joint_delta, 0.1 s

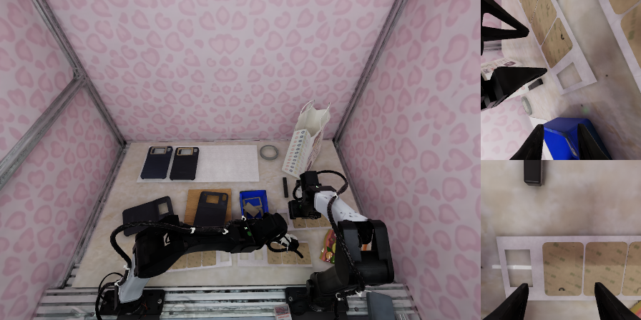R joints 1 86 50 -40 -1 -1, 291 -296 51, 22 2 -97, 4 -100 -1, 67. L joints -71 121 82 -7 -25 67, 247 -185 76, 61 -45 -66, -53 39 -75, 36. Camera -118 -55 890, 64 0 -77, -1 -100 0

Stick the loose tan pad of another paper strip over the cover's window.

R500500500499500500501 L481565525550486511501
